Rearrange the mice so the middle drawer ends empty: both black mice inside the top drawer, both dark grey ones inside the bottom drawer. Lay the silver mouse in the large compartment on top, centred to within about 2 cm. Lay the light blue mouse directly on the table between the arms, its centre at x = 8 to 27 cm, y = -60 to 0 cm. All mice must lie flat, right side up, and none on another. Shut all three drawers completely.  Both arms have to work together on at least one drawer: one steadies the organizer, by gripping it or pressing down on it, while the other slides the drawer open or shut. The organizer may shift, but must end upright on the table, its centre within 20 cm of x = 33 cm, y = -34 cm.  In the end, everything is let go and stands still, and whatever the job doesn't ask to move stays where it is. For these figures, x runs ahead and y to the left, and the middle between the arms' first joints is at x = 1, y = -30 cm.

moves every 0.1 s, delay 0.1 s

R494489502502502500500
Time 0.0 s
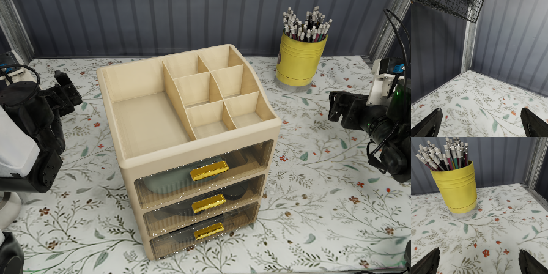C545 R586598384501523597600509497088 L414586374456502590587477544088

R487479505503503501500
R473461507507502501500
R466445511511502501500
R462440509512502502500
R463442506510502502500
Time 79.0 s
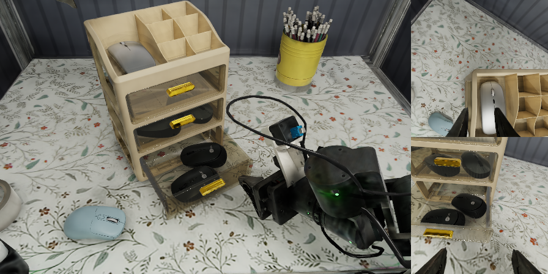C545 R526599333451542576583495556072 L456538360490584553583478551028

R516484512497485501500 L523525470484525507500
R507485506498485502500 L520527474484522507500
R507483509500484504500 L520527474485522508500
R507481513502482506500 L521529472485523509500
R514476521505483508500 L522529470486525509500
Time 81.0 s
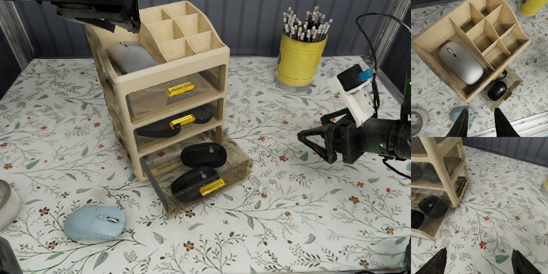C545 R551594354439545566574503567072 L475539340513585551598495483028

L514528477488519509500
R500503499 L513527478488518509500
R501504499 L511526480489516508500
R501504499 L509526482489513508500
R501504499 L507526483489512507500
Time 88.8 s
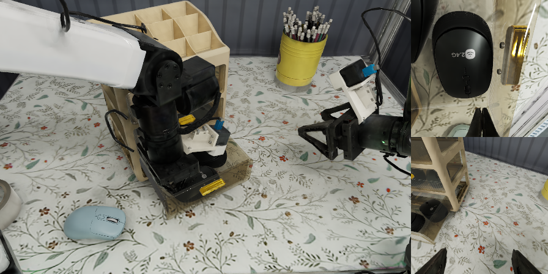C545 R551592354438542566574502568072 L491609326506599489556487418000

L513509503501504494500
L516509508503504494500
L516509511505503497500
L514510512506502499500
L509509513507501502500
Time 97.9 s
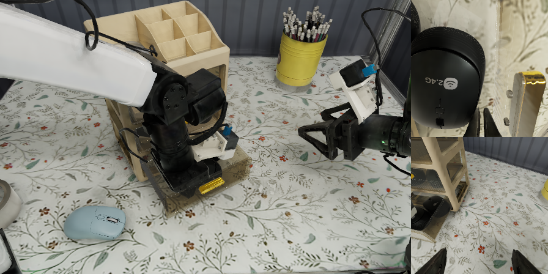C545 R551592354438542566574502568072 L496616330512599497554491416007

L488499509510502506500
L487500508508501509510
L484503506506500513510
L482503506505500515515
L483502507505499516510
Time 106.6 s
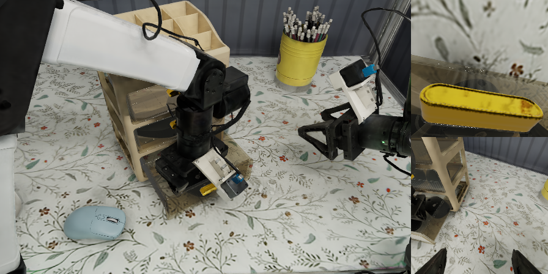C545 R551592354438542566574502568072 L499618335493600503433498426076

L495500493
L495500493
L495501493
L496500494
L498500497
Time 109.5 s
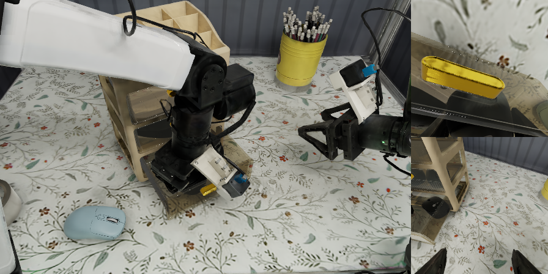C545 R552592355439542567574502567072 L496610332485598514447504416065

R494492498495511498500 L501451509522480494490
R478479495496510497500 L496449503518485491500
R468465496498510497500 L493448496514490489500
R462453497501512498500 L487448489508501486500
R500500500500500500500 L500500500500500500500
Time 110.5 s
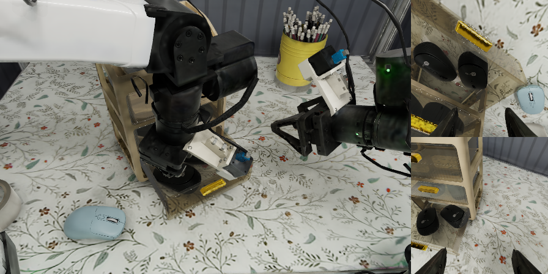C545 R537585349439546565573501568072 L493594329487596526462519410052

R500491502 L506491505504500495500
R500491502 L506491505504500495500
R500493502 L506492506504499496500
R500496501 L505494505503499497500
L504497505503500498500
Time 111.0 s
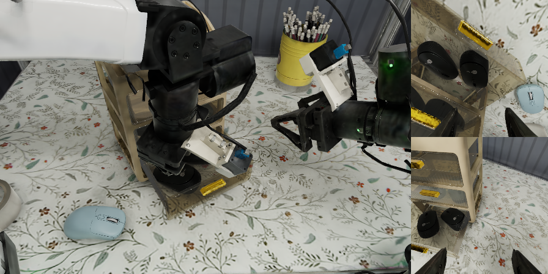C545 R536583350439544566573501568072 L492592328489596527462521410052

L504497504
L503498503
L501498502
L500498502
hold
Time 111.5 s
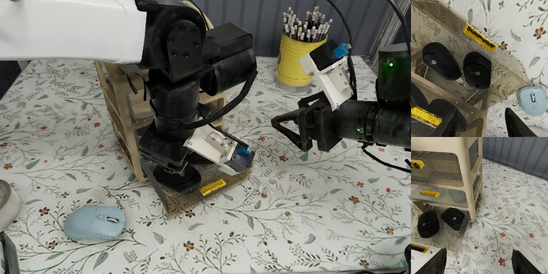C545 R537583350439544566573501568072 L493592329491596528463523410052

hold
hold
hold
hold
L504509503497506501533
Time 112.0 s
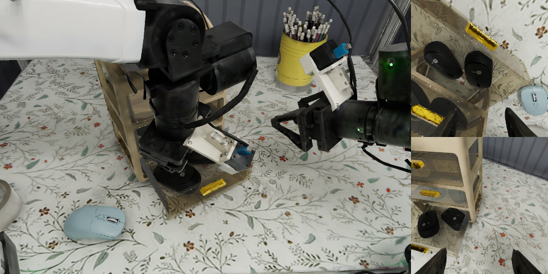C545 R537583350439544566573501568072 L493592329491595529463524410052

L507518507494513503533
L507527509492517505517
L505533509490517507500
L503533506490516508500
L503529503491514506500
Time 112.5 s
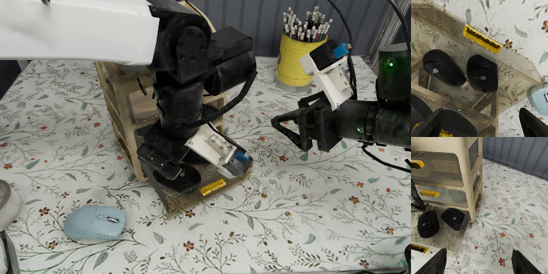C545 R537583350439544566573501568072 L495596333490596527450519415084

L503524501492512505500
L502522500492510504500
L501521500492509505500
L501520499492507504500
L501519499493505504500
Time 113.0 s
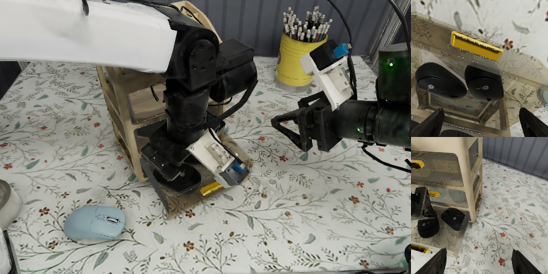C545 R537583350439544566573501568072 L496602334489597524439512422084

L500519499493503503500
L499518499493502503500
L499516499494502503500
L499513497494501502500
L499512496495501502500
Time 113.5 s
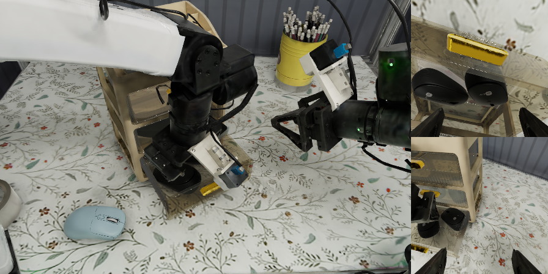C545 R537583350439544566573501568072 L496604335488597522437510423084

L499511496495501502500
L499511496495501502500
L499510497495500502500
L499507497497500501500
L499502498
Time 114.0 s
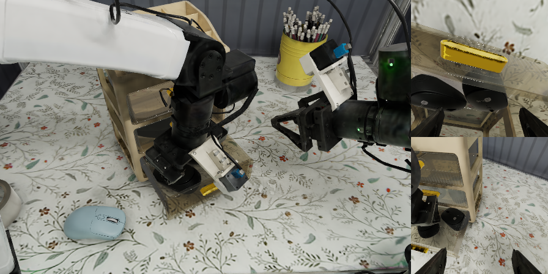C545 R537583350439544566573501568072 L496607335487597519436506423084

L499500498
hold
L498500499
hold
hold
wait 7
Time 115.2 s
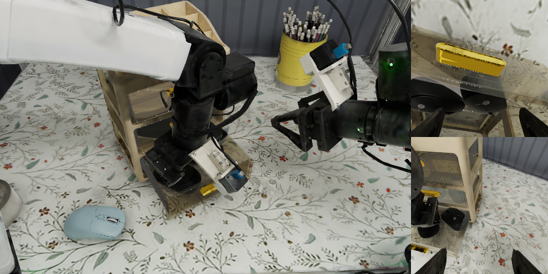C545 R537583350439544566573501568072 L496607335487598518436505423084

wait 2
L496506502501500502500
L492513504502501504500
L492517506503501504500
L495518508503501503500
L499517507502502502493
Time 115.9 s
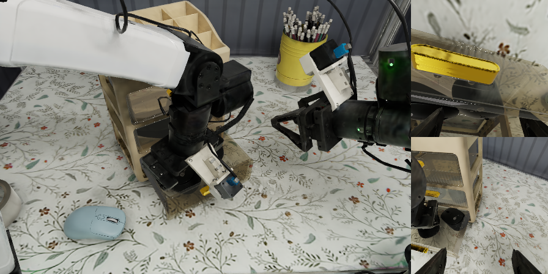C545 R537583350439544566573501568072 L494611334485597518435504424084

L499518504499502502493
L498516498495504503492
L497514495493505504500
L497512493492505504500
L498510494493503504500
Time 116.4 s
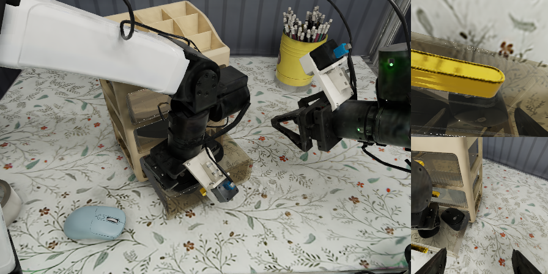C545 R537583350439544566573501568072 L493614335485597518433503426074

L499509496494502504500
L499510500498497504493
L499510502501494504493
L499509503501494504500
L500509503502494504500
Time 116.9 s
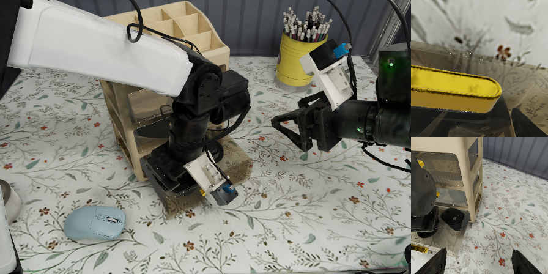C545 R537583350439544566573501568072 L493615334484597516432501426067

L501510502502496504500
L501509502502497503500
L501507502502497503500
L501507502501498503500
L501507502501498503500
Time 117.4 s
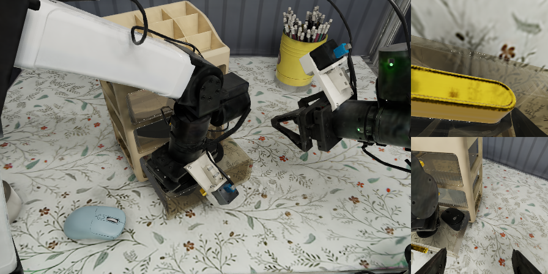C545 R537583350439544566573501568072 L493616335482597516435501424067

L502507502
L502505501
L501502500
hold
hold
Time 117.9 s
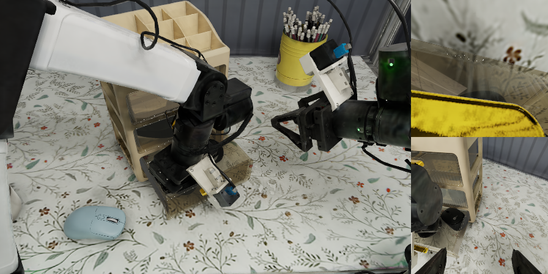C545 R537583350439544566573501568072 L493618335479596517436500423067

hold
hold
hold
hold
hold
L501500500499501499485
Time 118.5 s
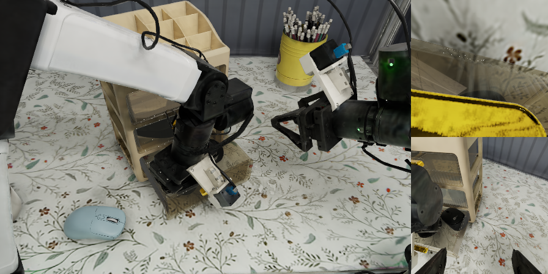C545 R537583350439544566573501568072 L493618335479596517437500423067

L501500500500501499485
L500500500500501499487
L500500500500500500488
L500500500500500500488
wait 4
L503500499497507498490
L506500497494513497490
L506501496493514496490
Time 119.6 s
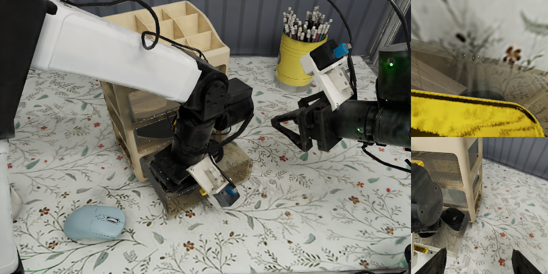C545 R537583350439544566573501568072 L493618335479596517435499424065

L508500496493515496490
L510500496493517495490
L510500497493515494490
L510500497493513493490
L510500498495508493490
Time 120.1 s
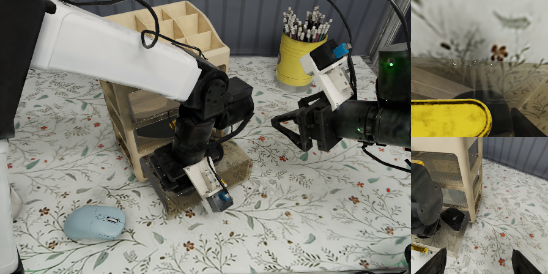C545 R537583350439544566573501568072 L493618334481597516423495436065

L510500498496505493490
L510501498496502493514
L510501498497501493506
L508500499497498494500
L505500500499496496500
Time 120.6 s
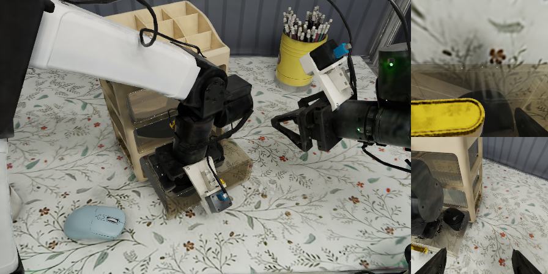C545 R537583350439544566573501568072 L495618334485598513419496441072

L500500501501491498500
L498500502502486498500
L497500502502483499500
L496500502502481499500
L494500502502482500500
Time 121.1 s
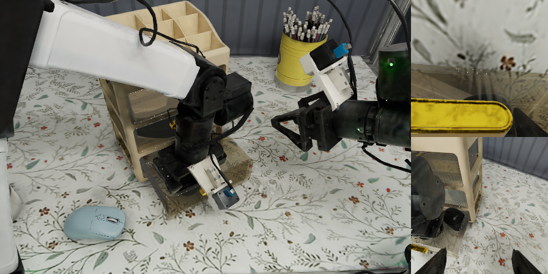C545 R537583350439544566573501568072 L497618334488599511425499434070

L494500502502484501500
L493499501502489501500
L493500501501492502500
L494499501501494502500
L494499500501495502500
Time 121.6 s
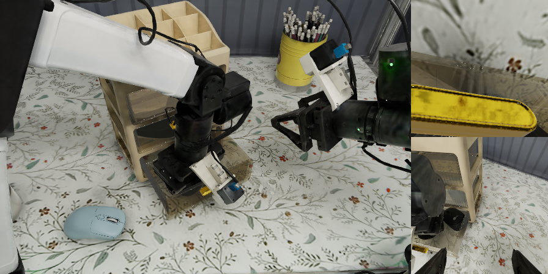C545 R537583350439544566573501568072 L497618335488599511433500426070

L495500500501496502492
L495499500501497502492
L495499500501498502495
L496500500
L496500500
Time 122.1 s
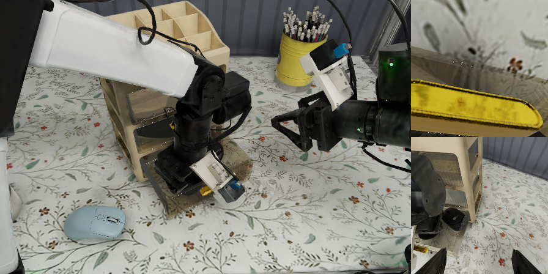C545 R537583350439544566573501568072 L496618335488599511436500423062

L497500500
L497500499500501501488
L498499499500501501488
L499499499500501500490
L499499499500501500490
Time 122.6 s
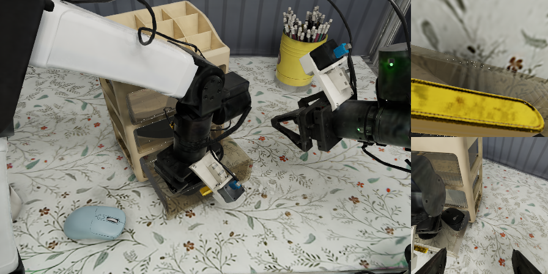C545 R537583350439544566573501568072 L496618335487599511436500423060

L498500499500501500491
hold
hold
hold
hold
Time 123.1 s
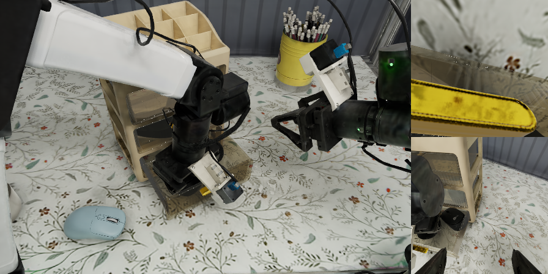C545 R537583350439544566573501568072 L495618335487598511436500423060

L501494499500509498490
L501489497500517496490
L502482496499521491490
L505476497499522486490
L505475494496518484490
L504477491493515485490
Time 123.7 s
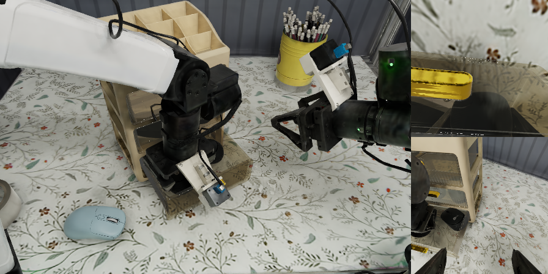C545 R537583350439544566573501568072 L493614332492599512424502435060

L506480488492512486490
L506481485492511486490
R495491502500505499500 L505480482492509487490
R491481503500510498500 L504478481492507487490
R474465502503513500500 L497468484498502491490
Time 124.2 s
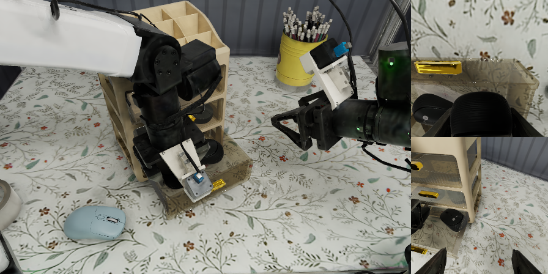C545 R536581350440544567574500567072 L492604329510599507416512446060

R464458501504516501500 L489460486503496495490
R463475500503516501500 L482456485505493497490
R469491501502516501500 L478458485506491499490
R473503502503516501500 L477461486506490500490
R482499502503513503500 L485471490504492501490
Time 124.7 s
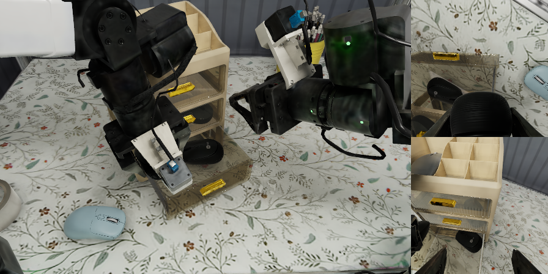C545 R517570347445541573579497562072 L485590323516598512419520445060

R477494502505511505500 L486470492504492500490
R472493501506511506500 L486467493505492499490
R462496497506509506500 L483462491507491498490
R470498498505508505500 L486466492507493497490
R477495507504507506500 L485465494506492497490
